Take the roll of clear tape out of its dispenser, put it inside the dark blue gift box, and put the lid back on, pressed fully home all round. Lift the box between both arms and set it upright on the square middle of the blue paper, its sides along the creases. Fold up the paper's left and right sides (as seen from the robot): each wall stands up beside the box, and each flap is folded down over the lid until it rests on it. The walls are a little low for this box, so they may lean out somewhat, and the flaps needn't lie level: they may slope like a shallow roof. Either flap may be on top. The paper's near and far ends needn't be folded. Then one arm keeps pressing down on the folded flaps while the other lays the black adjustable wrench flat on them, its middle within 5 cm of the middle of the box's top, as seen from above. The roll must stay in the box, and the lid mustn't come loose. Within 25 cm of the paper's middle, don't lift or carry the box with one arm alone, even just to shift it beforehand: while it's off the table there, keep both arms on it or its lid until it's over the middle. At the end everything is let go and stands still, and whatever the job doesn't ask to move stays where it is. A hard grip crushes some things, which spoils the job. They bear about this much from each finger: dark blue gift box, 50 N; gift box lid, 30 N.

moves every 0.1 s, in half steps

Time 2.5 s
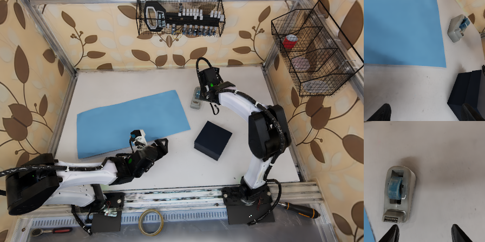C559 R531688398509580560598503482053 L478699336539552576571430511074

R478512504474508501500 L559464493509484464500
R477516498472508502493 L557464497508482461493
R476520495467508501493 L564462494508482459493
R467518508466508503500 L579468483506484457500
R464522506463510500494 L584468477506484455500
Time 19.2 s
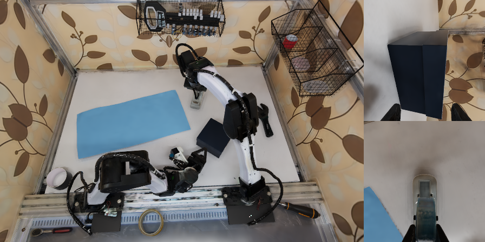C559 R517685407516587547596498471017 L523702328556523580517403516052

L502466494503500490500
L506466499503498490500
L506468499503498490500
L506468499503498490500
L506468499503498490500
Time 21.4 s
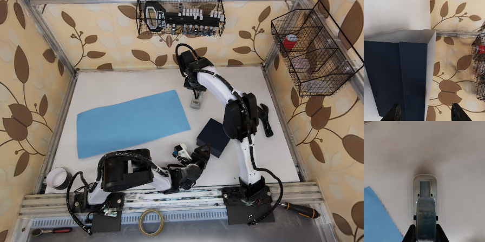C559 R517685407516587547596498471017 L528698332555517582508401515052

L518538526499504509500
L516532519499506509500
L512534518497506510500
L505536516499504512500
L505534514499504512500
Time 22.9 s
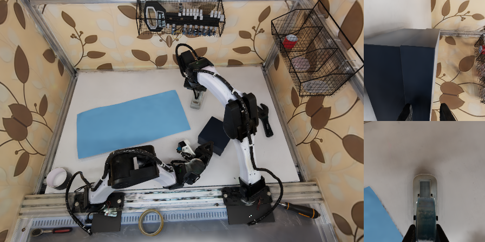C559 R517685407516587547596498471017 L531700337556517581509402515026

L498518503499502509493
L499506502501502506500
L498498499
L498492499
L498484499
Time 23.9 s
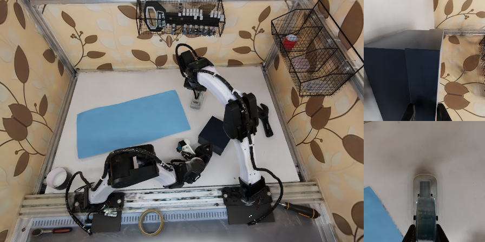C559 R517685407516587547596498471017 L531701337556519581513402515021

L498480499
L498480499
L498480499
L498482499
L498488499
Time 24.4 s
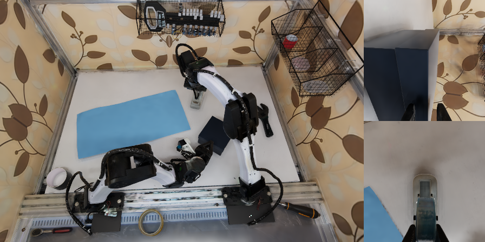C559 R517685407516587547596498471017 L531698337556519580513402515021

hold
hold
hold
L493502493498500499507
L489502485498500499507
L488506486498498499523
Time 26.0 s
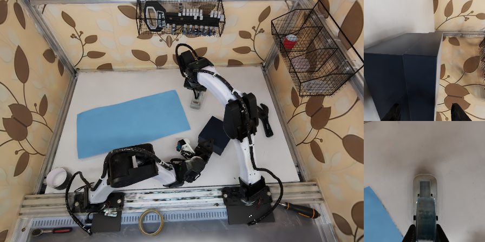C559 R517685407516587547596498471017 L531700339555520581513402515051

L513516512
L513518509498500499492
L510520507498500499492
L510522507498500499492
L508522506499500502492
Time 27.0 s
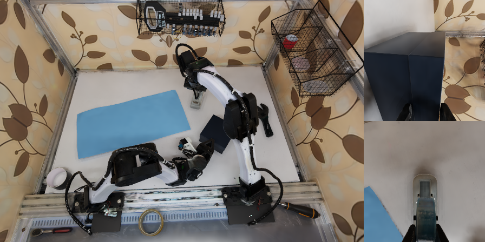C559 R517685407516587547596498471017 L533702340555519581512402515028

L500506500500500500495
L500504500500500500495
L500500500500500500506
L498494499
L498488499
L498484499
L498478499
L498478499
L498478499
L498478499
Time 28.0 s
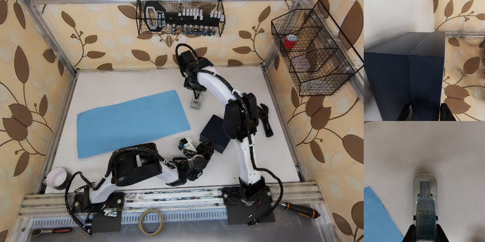C559 R517685407516587547596498471017 L533702341555519581512402515028

L498478499
L498480499
L500482500
L500488500
L500494500
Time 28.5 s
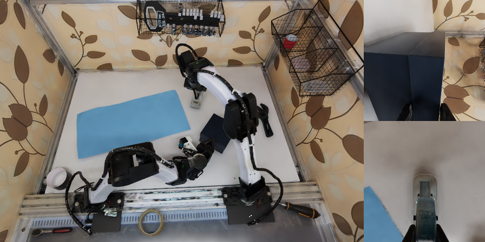C559 R517685407516587547596498471017 L533700340555520581513402515028

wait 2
L500490500
L500484500
L500474500
L498468499
L498466499
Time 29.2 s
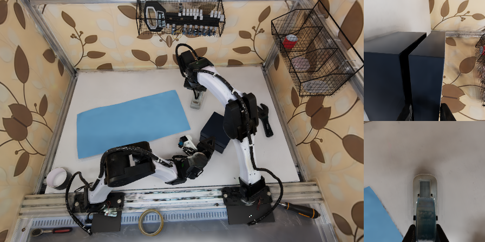C559 R517685407516587547596498471017 L533695340555519581511402515028

L500468500
L500482500
L500494500
hold
hold
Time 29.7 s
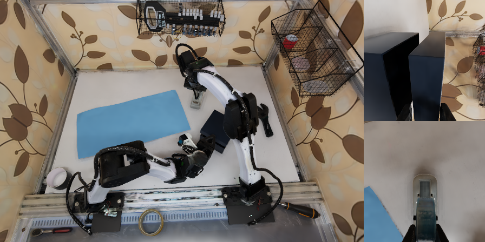C559 R517685407516587547596498471017 L533692340555519581512402515028

hold
hold
hold
L503498502
L502498501
L502498501
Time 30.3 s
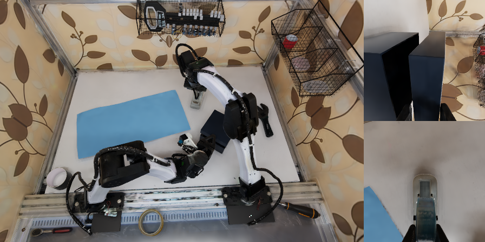C559 R517685407516587547596498471017 L533692340555519581512402515028

hold
hold
R513500472497498500500 L491492496
R525500444492496501500 L481484489
R536490423490492503500 L472476484
R521458446499492509500 L470484483
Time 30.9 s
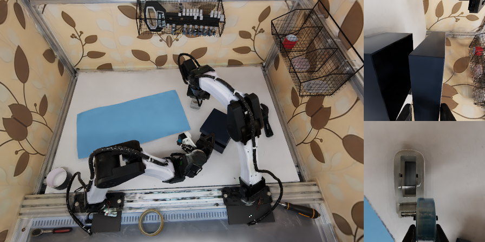C559 R522692397518591538596492473017 L531687340555518581510402515028

R520446452505490511500 L453498476
R523456448502490511500 L439512465498500506500
R532476425494488508500 L424516455497500508500
R523476445497490508500 L443506463
R520472448499490509500 L444498465
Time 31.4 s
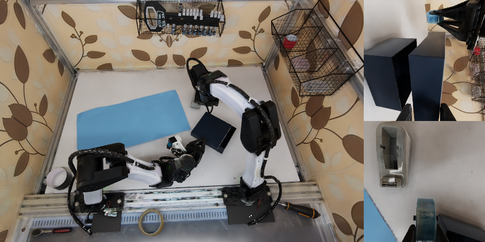C559 R527688385514593535597494478017 L521686334556520580512402516028

R522474442496490509500 L438500463
R531480423494488508500 L423506457
R523478440495490506500 L439502465
R523480438494490508500 L439498468502494497500
R525484434493490507500 L434500465
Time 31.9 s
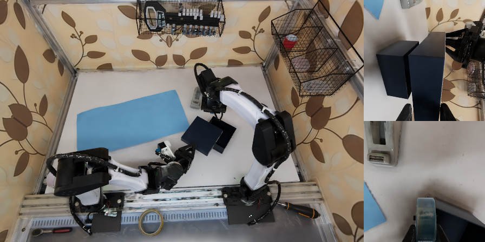C559 R533687373509594532598496482017 L510685327556520580513402516028

R537492415488488506500 L420502457
R525486434491490506500 L438502470
R521494444492490504500 L436502473
R517506446492490504500 L429510468500496503500
R523518438489490505500 L416516459501496506500
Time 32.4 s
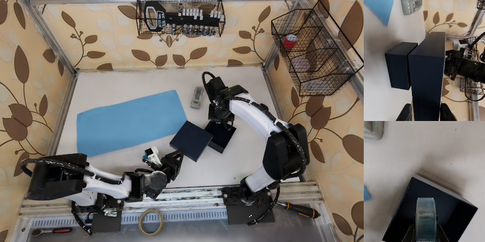C559 R539688361507596526599496487017 L498681320557517580508401515028

R519534450494492505500 L437518471500496507500
R511548464496492505500 L461524489500494510500
R503564482499494504500 L477532501499494514500
R496568499504496505500 L481536499501496516500
R492560511507496507500 L484534498501496513500
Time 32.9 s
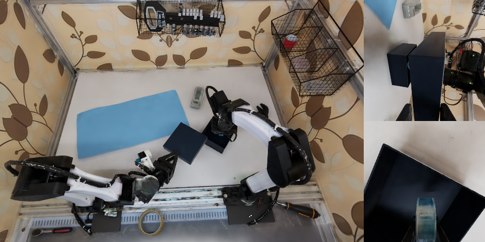C559 R542700353507598520599495489017 L494680317557516581507401515028

R489556515508498506500 L484530498501498513500
R488538516506498505500 L488528499500498510500
R489522515506498505500 L491520499501498508500
R491508513506498505514 L496512499
R494504508504498505511 L498504499
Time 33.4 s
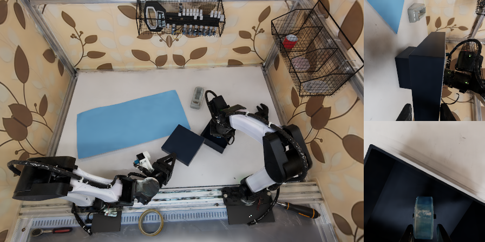C559 R541707354505597523599497489025 L492684317555519582511402515028

R496502502500498503506
hold
hold
hold
R498502499499498502506
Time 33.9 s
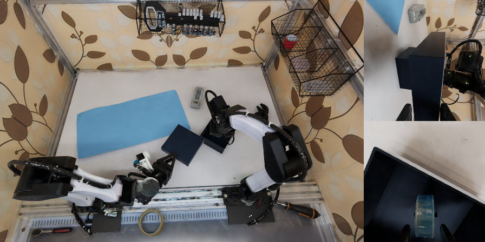C559 R541707355504597524599498490029 L492684317554519582512402515028

R498502499499498502506
hold
hold
hold
hold
R501470498
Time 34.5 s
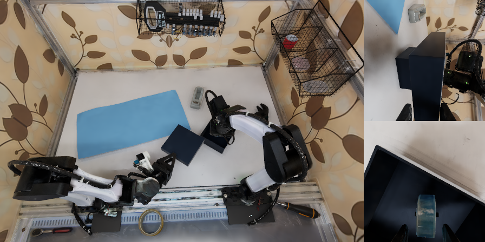C559 R541708354503597523600499491034 L492684317554519582512402515028

R501440498
R500422500
R500402507504498501500
R505396504504496501500
R508418496
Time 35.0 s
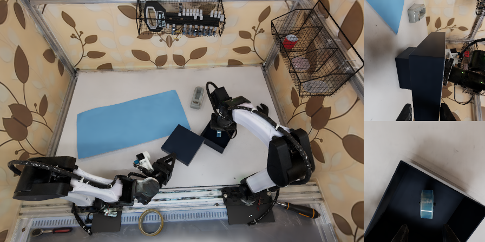C559 R540695357503597525600499491034 L492684317554519582512402515028

R513426499504488498495
R518432503507482497495
R524436518512470497492
R526436529518462498494
R522446531520460500492 L525502516501500496500
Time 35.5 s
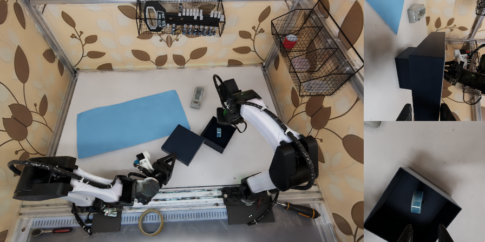C559 R545687359501596528600498501024 L492684317555518582512402515028

R514452532522460501493 L550502534503500490500
R509452536524460500500 L575500547502502484500
R501456530522470501500 L566480535501504478500
R502456531522470501494 L573466533503506472500
R503454534523470502495 L577468533504506471500
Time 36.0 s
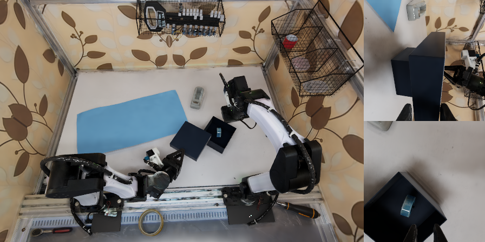C559 R549684362496594533598496522014 L501688324553516583508401514028

R509450539525468503500 L588478546504506474500
R503452534522474504500 L567478534504506478500
R501448536525472503495 L566476535504506478500
R502446538526470504495 L572478537505506476500
R507444542528468503500 L582486547504506478500
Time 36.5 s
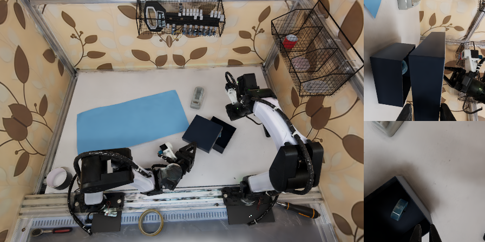C559 R552682366490592538593496536006 L514688332554509584499401512028

R507442545529466504495 L579494545503506482500
R503444544528466503495 L569494538503506485500
R501448540526468502500 L560494533502506487500
R497454535523472502500 L551496529503506490500
R494464528518478503500 L535492520501506491500
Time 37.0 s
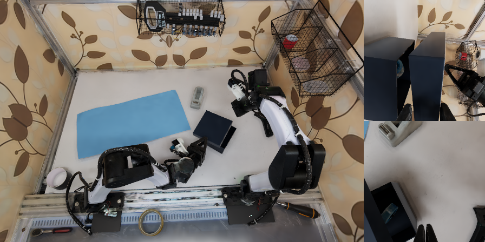C559 R555678370483588544586492550000 L525691339554506584494401511028

R492468521515486503506 L524496515501506491500
R489470519512490504500 L516502509501506491500
R490470517512494504500 L514504508500506493500
R492470519510496503500 L514504508502504494500
R493470517510498503500 L515498506501504491500
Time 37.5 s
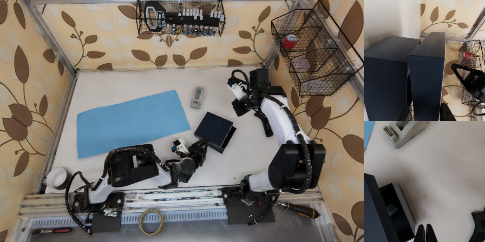C559 R555676372480587545584491553000 L526695339555507583495401511028

R494476515510498503500 L515498506503504490500
R494486508506498502500 L515500506501504491500
R496494502 L514496505501504491500
R500496500 L514488505501504491500
R500496500 L514484505501504491500
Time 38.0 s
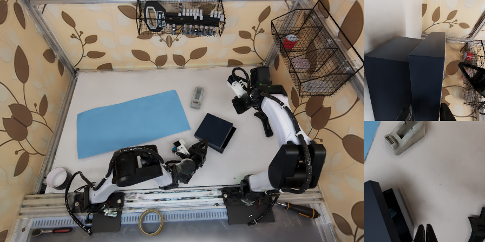C559 R554675373479585548584491554000 L526698339555507583495401511028

R500496500 L514484505501504491500
R500496500 L514484505501504491500
R502496501 L514486505501504491500
R500496500 L511488505502504494500
L506492505
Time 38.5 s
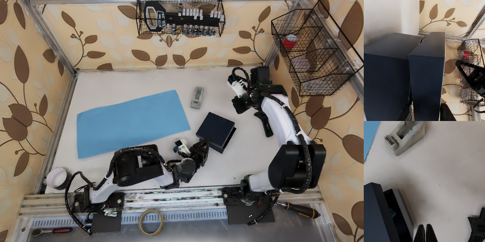C559 R554674373479585548584490554000 L528696339557504582491401511028

L502496504
hold
hold
hold
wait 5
L512512501498496503500
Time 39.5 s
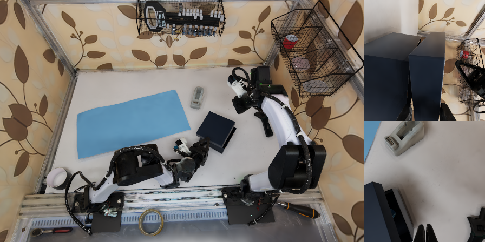C559 R554674373479585548584490554000 L528695340557503582491401510028

L523522502495494506500
L533524502496496509500
L530526502495496514500
R496504492502496501500 L520524500495496514500
R490508483504490501500 L516520499496498512500
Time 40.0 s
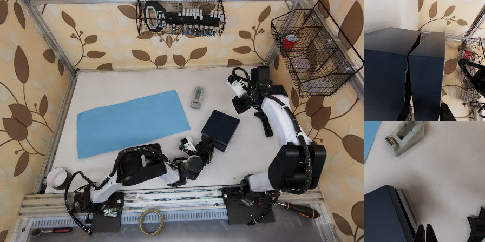C559 R554674373479585548584490554000 L534695342556504583491401510028

R486512475506486499500 L508514499496498512500
R481522469506482499500 L507506497496498509500
R477526471504480501500 L506506499495498511500
R474528471504478501500 L506506499496498512500
R473526473504478501500 L505502496497498510500
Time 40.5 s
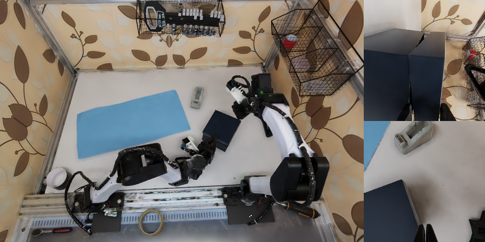C559 R553675368476582552579486560000 L536697342555507583496401511028

R473526473506476499500 L505500496496498509500
R472528474507476500500 L504498498497498510500
R473528473506476502500 L504498498496498512500
R473530473506476502500 L504494498496498512500
R472528474504476501500 L504492498497498510500
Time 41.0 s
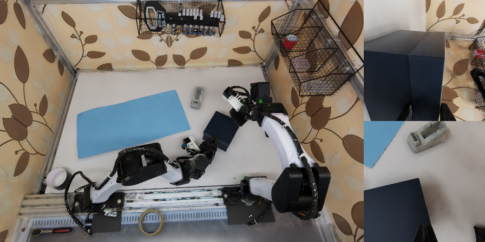C559 R549678363470579553572482568000 L537699343554512583502401513028

R472530474504476501500 L504488498496498509500
R472530474504478501500 L502484497496498509500
R474532471506478502500 L502482497497498510500
R474532471507478500500 L501480496497496508500
R474530474507478500500 L501476496498498506500
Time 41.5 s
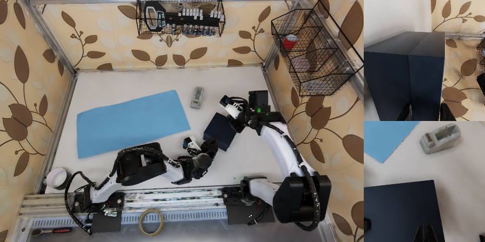C559 R546681358465577553564478574000 L538701343553517583509401514028

R475528480504478501500 L499476494
R478526482503482502500 L499476494498498503500
R478526482502482501500 L499476494
R480528480502484501500 L499476494
R480528480502484501500 L499476494499498502500
